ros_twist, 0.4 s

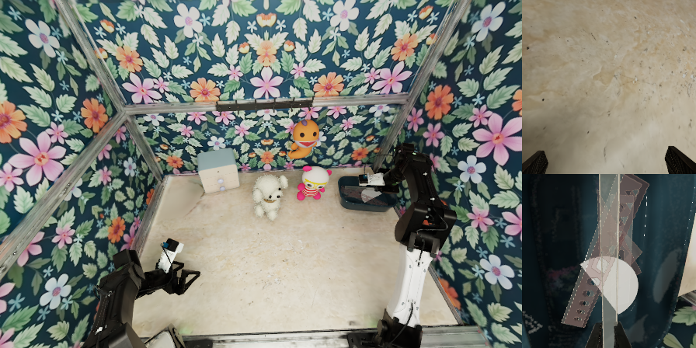R 516 -464 107, 32 6 -95, 94 -14 31, 9. L 214 295 91, 45 -60 -66, -48 -79 38, 91. Camera -47 37 824, 69 0 -73, -3 -100 -3

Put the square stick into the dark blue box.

right_twist: {linear: {x: 0.003, y: -0.002, z: 0.000}, angular: {x: -0.01, y: 0.00, z: 0.00}}
right_gripper: {position: 0.000}
left_twist: {linear: {x: 0.000, y: 0.000, z: 0.000}, angular: {x: 0.00, y: 0.00, z: 0.00}}
left_gripper: {position: 0.092}
